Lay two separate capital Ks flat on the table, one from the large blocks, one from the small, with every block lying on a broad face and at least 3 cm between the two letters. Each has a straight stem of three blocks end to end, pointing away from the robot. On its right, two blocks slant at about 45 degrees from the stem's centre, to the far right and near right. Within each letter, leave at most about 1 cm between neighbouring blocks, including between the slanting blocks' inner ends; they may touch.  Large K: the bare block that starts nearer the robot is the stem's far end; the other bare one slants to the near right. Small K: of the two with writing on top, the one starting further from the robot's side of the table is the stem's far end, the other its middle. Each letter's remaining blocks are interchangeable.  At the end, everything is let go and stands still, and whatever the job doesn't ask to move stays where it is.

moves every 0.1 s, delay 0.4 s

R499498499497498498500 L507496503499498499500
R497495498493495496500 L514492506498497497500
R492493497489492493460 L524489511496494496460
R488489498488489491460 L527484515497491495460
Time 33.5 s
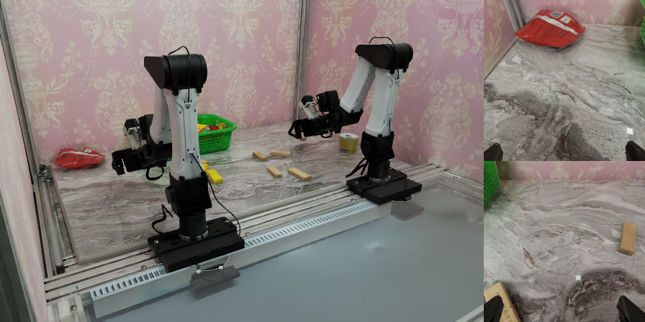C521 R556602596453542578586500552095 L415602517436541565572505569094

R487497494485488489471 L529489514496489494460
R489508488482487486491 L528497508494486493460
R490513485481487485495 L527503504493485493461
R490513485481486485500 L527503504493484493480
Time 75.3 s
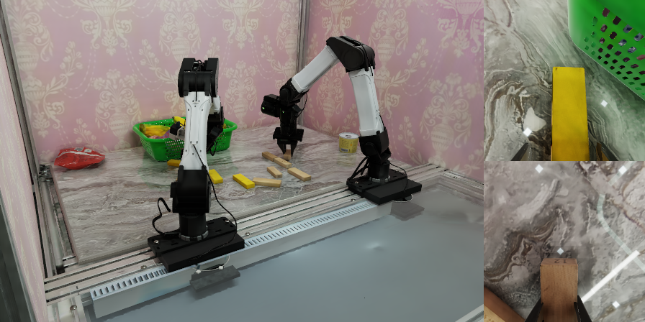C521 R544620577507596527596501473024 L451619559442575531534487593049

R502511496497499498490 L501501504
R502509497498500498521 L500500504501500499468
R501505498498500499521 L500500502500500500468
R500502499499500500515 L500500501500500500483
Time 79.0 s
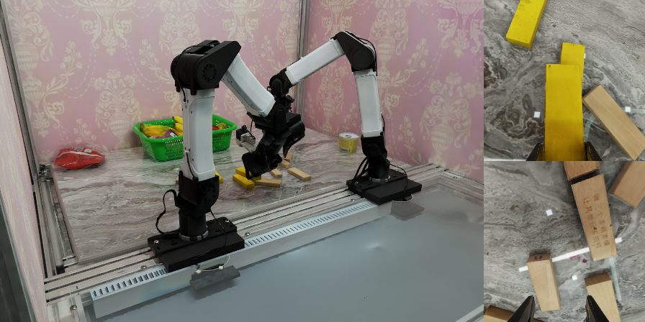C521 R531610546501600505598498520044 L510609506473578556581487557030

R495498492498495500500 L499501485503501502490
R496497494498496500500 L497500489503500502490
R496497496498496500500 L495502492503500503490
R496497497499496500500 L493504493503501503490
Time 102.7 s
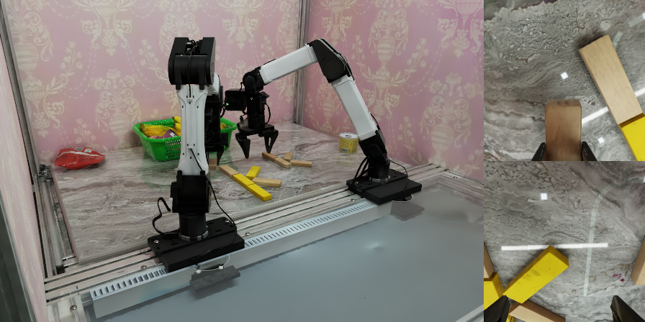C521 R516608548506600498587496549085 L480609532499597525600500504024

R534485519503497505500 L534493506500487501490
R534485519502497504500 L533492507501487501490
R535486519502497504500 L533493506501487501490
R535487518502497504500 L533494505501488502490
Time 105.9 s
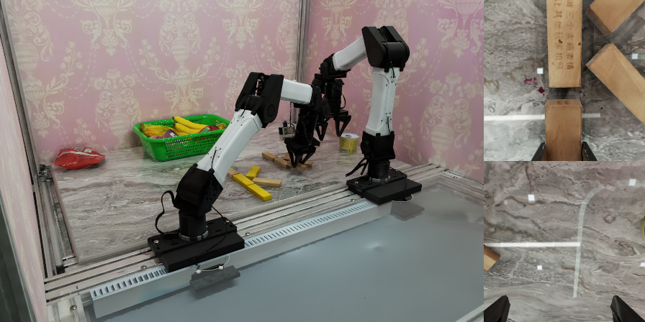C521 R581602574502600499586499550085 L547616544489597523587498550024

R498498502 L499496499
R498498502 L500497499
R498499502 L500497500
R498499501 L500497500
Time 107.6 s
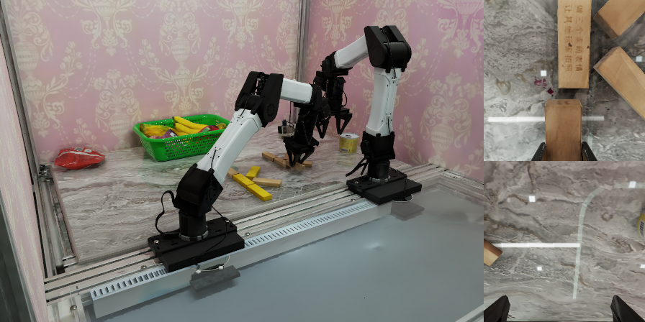C521 R581600574501600500586499551085 L545615544486596523587501550024

L502507500
L503513498
L503517498
L502519498
L503516500
L503515500
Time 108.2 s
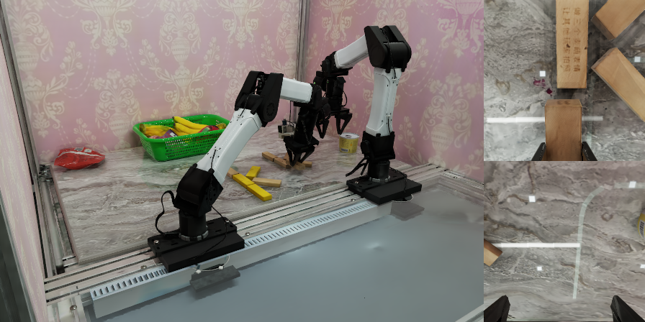C521 R581600574501600500586499551085 L546615544486596524587500550024

L502511504
L501507508
L500507507
L499510505
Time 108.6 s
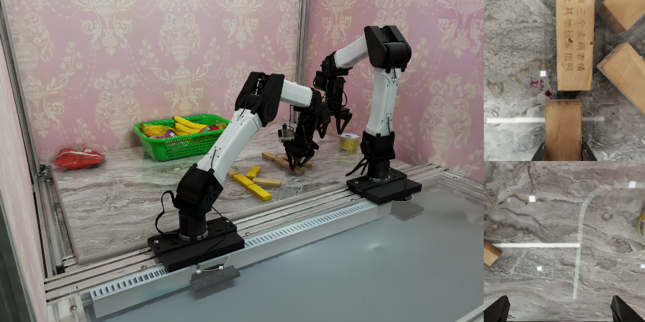C521 R581600574501600500586499551085 L546618543486596524587500550024

L496518498496500503490
L495520496495500504490
L495520496495500504490
L496520497495500504490
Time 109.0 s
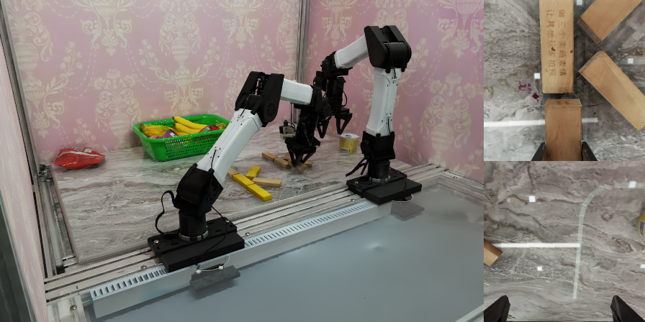C521 R581600574501600500586499551085 L548615546489596527587496550024

L496518497496500503490
L497511498497500502490
L498502500499500500521
L499499501500499500521
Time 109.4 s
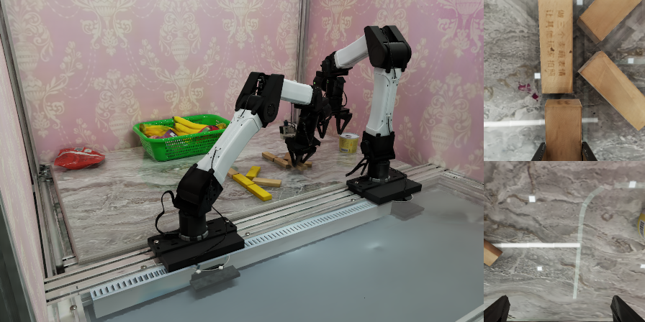C521 R581600574501600500586499551085 L548617546488596526587497550024

L500499501500499499515
hold
hold
hold
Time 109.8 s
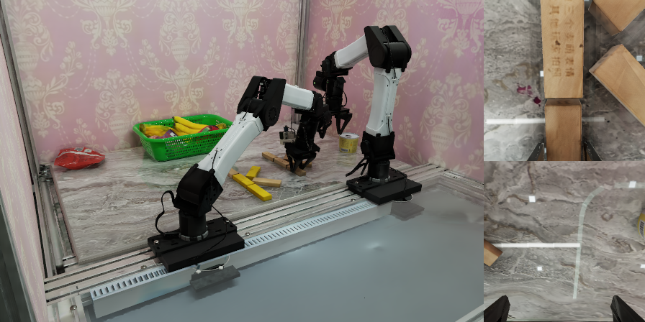C521 R581600574501600500586499551085 L547620545486596523587501549036

L504480496
L508460492500501500500
L505454490
L497461487
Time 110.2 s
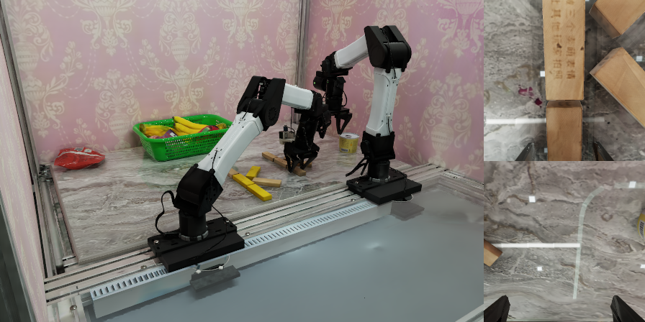C521 R581600574501600500586499551085 L547620545486596523587501550044

L484473478497500503540
L477468476498500502540
L474457479501500499522
L474449485504500497500
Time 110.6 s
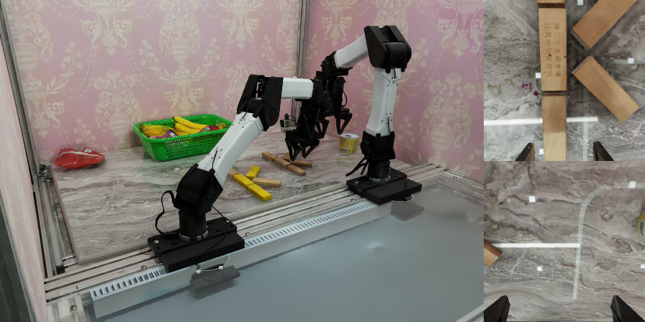C521 R581600574501600500586499551085 L548610547488596526587497550044

L473453489504501496500
L470461490504501497500
L468468489503501498500
L471471488503502498500
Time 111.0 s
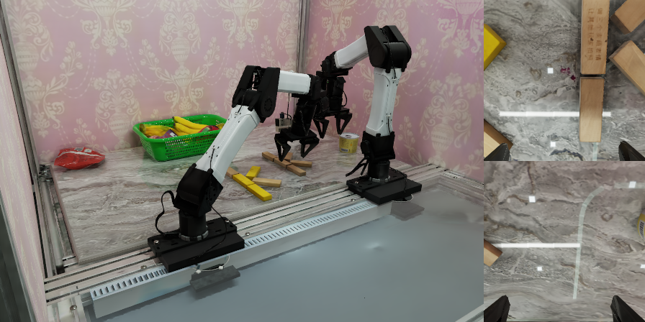C521 R581600574501600500586499551085 L541606539483597520587505550084

L482474492503502497500
L485476493504502497500
L487479493503502497500
L485481491502502498500
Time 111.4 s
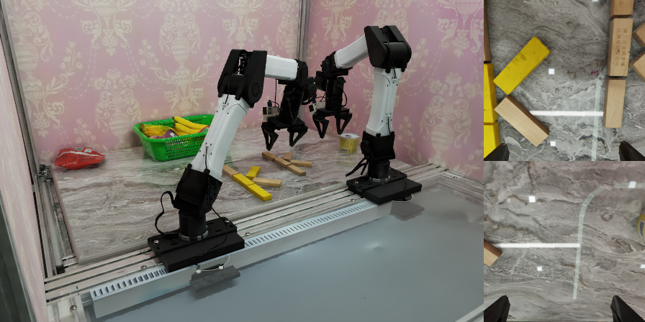C521 R581600574501600500586499551085 L530596535483596520586504551084

L487480493503502497500
L491482494503502497500
L489481492502502497500
L487480492502502497500
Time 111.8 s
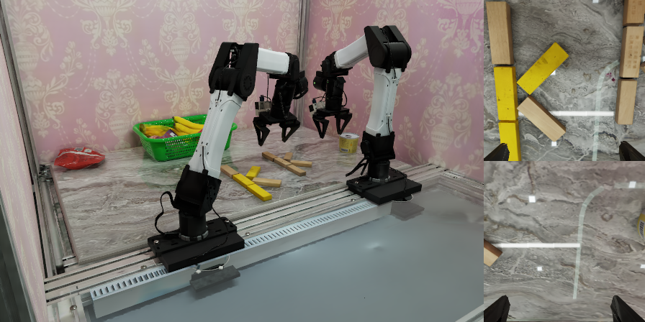C521 R581600574501600500586499551085 L524592533484596521586504551084

L489482492502501498500
L493485494502501498500
L498489494502502498500
L499491494
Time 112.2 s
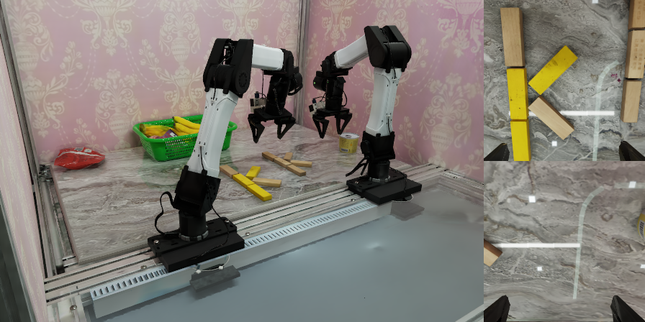C521 R581600574501600500586499551085 L520589532484596522586503550084

L499491495
L500490496502501498500
L500490497
L500494498
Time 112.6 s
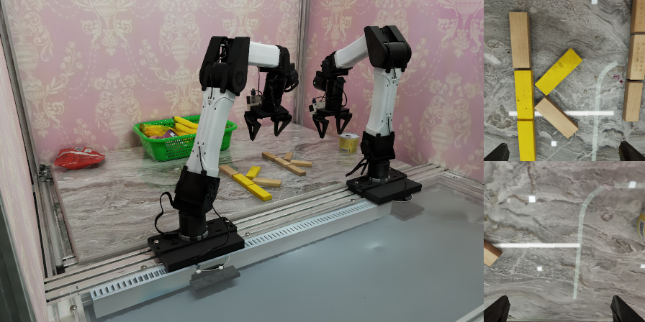C521 R581600574501600500586499551085 L518587531485596522586502550084

hold
L501502499
L501502500
hold
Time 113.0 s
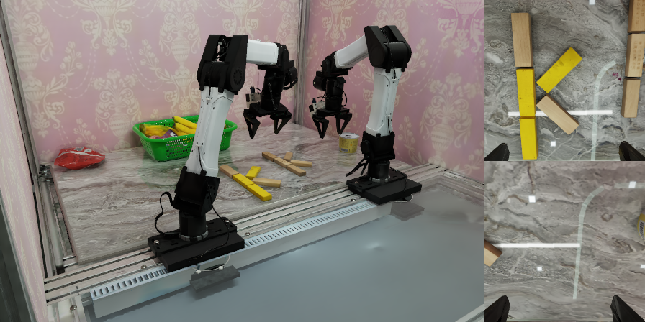C521 R581600574501600500586499551085 L518584530486596523587500550084

hold
hold
hold
hold
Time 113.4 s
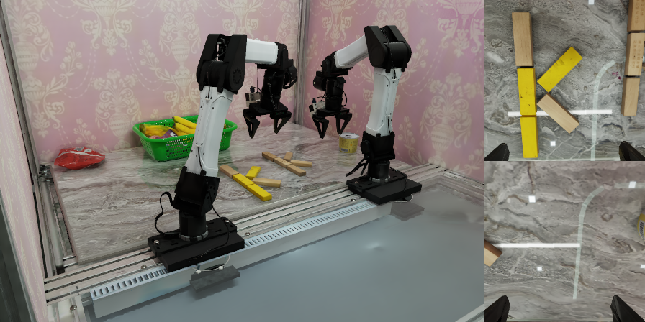C521 R581600574501600500586499551085 L518584530487596523587500550084

hold
hold
hold
hold
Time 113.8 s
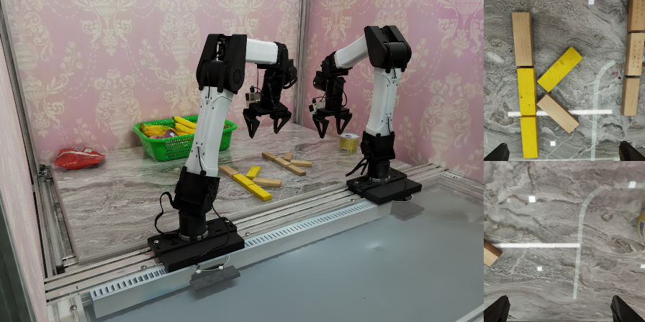C521 R581600574501600500586499551085 L518584530487596523587500550084

hold
hold
hold
hold
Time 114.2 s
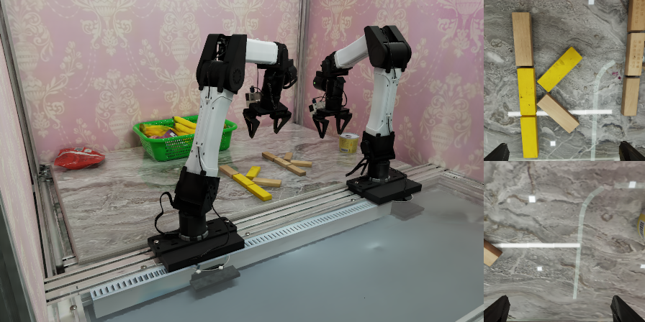C521 R581600574501600500586499551085 L518584530487596523587500550084

hold
hold
hold
hold
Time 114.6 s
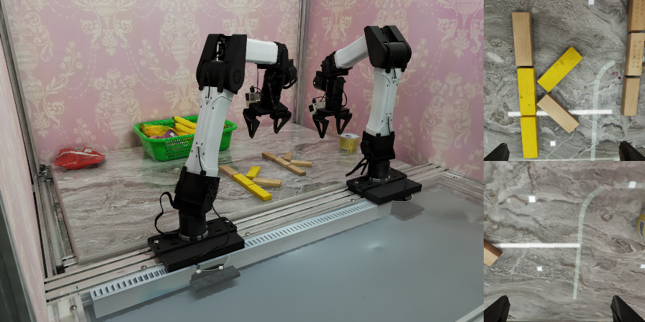C521 R581600574501600500586499551085 L518584530487596523587500550084

done
